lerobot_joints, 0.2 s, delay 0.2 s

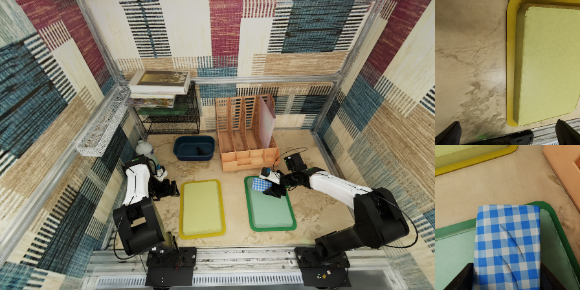R joints 19 83 47 -26 -33 -48, 277 -115 89, 19 64 -74, 96 -27 1, 59. L joints 22 79 62 -76 17 17, 212 338 122, 4 -29 -96, 10 -95 29, 91. Camera -160 91 882, 66 3 -75, 1 -100 -3
{"right_j1.pos": 18.7, "right_j2.pos": 82.6, "right_j3.pos": 46.7, "right_j4.pos": -25.7, "right_j5.pos": -33.2, "right_j6.pos": -47.9, "right_grip.pos": 65, "left_j1.pos": 22.1, "left_j2.pos": 79.3, "left_j3.pos": 61.9, "left_j4.pos": -76.3, "left_j5.pos": 17.0, "left_j6.pos": 17.1, "left_grip.pos": 99}

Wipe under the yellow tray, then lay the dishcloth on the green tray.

{"right_j1.pos": 14.3, "right_j2.pos": 84.4, "right_j3.pos": 40.1, "right_j4.pos": -20.1, "right_j5.pos": -34.6, "right_j6.pos": -51.7, "right_grip.pos": 20, "left_j1.pos": 22.5, "left_j2.pos": 79.2, "left_j3.pos": 63.3, "left_j4.pos": -78.4, "left_j5.pos": 16.2, "left_j6.pos": 18.1, "left_grip.pos": 100}
